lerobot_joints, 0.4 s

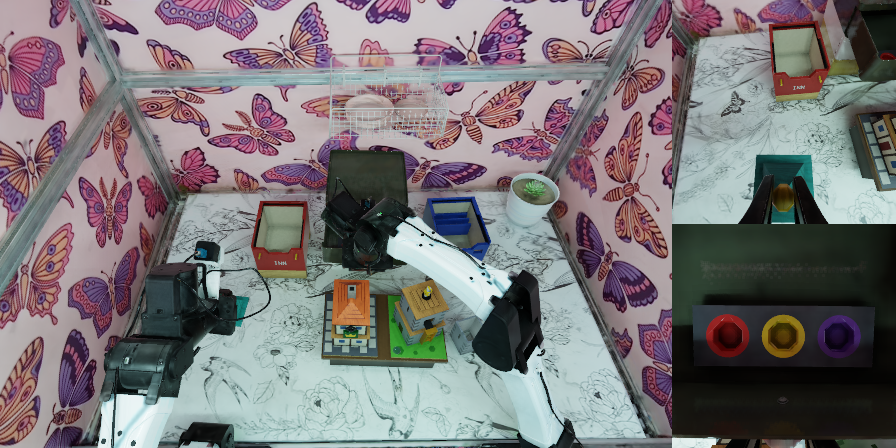R joints 47 125 126 -75 18 47, 367 9 180, 38 -2 -92, -5 -100 0, 29. L joints -4 44 58 -56 2 3, 233 281 274, 74 -9 -66, -13 -99 -1, 13. Camera -123 71 906, 64 0 -77, -1 -100 -1
{"right_j1.pos": 47.0, "right_j2.pos": 125.4, "right_j3.pos": 125.5, "right_j4.pos": -75.2, "right_j5.pos": 17.9, "right_j6.pos": 47.0, "right_grip.pos": 32, "left_j1.pos": -4.1, "left_j2.pos": 43.5, "left_j3.pos": 58.3, "left_j4.pos": -56.4, "left_j5.pos": 1.8, "left_j6.pos": 3.1, "left_grip.pos": 14}

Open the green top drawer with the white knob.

{"right_j1.pos": 47.4, "right_j2.pos": 124.4, "right_j3.pos": 125.2, "right_j4.pos": -76.2, "right_j5.pos": 17.4, "right_j6.pos": 48.2, "right_grip.pos": 27, "left_j1.pos": -4.1, "left_j2.pos": 43.5, "left_j3.pos": 58.3, "left_j4.pos": -56.4, "left_j5.pos": 1.8, "left_j6.pos": 3.1, "left_grip.pos": 7}
